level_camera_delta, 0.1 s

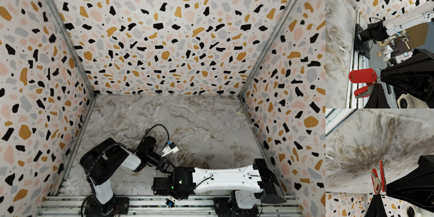R 100 734 224, 13 85 51, -87 -15 48, 2. L 76 749 240, 86 6 -50, -16 -91 -39, 2. Camera 875, 1 76 64, 100 -2 0

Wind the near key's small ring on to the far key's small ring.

R500500500500500500498 L500497501502500498498
